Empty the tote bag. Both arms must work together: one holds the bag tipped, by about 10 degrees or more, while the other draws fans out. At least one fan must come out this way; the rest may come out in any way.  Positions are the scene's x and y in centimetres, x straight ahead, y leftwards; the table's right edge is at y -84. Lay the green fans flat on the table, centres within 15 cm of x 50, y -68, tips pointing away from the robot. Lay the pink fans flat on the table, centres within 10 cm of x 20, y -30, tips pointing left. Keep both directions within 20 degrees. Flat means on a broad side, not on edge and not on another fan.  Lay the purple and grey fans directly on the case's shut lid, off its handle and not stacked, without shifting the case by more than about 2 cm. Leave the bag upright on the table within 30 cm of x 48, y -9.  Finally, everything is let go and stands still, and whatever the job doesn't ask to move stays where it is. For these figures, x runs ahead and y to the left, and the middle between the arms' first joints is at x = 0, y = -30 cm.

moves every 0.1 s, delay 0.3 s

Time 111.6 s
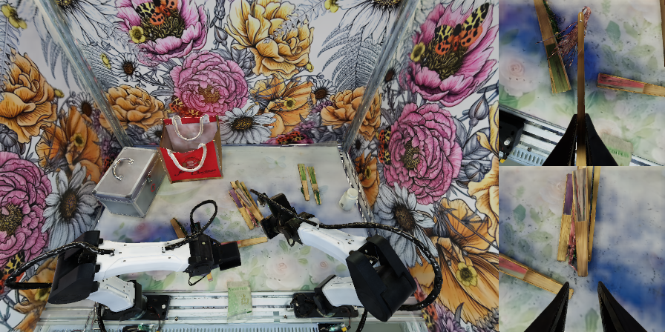C550 R518708351471585544584500555040 L463701317485591538594502533011

R495502508503498502500 L505493503500529513500
R497503505 L508495504501530513500
R499505502 L509498505502530513500
R499506500 L511500506503530513500
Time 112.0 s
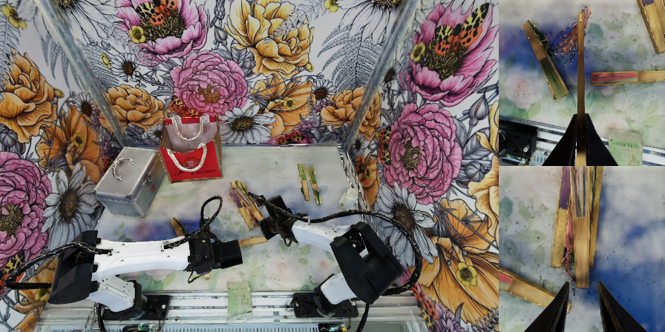C550 R516713353471585544584500555040 L465698318486590540599511510011

R500505499500498500495 L514501507504529512500
R500504499500499500495 L517501507504529511500
R500503499500499500492 L518503508504529511500
R500502499500499500492 L518503508504530511500
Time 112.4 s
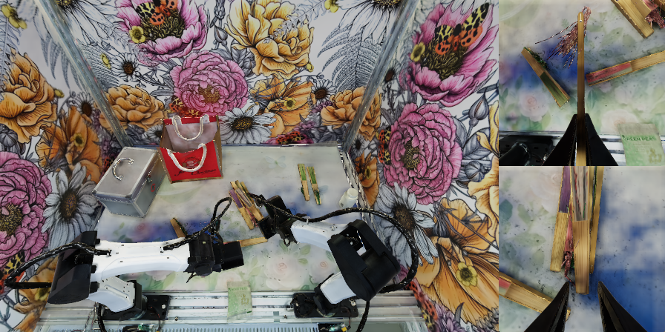C550 R515714354470584545584500555039 L467696319488588545596521485011

R501502500499499500492 L518504508505530511500
R501502499499499499492 L517505507505530511500
R500502499499499499492 L515508506506530511500
R500501499499499500492 L513510505506529511500
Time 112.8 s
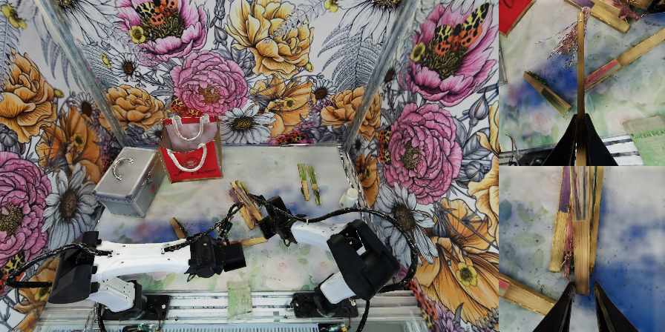C550 R515714354470584546583500555028 L471696321493586551587530461011

R500501500500499500492 L511511505507529510500
R500500499500499500492 L513509505507529508500
R499485500500499500495 L513508504508529506500
R499470500499499500495 L514507503508527504500
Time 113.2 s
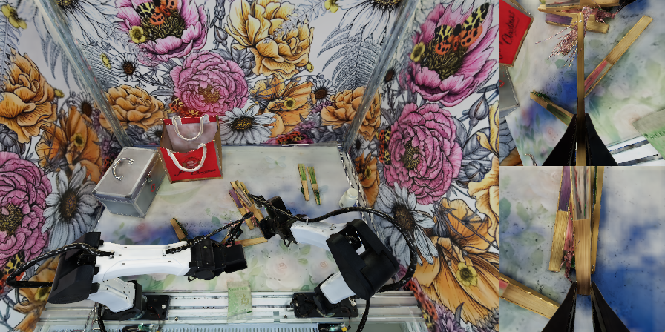C550 R516715354470584545583500555019 L474697322498583556570541442011

R499465500499499500506 L514505503507523503500
R491456502501498501500 L514505502507521502500
R485455501501497501500 L513506502508522501500
R484460499500497501500 L511507501507520500500
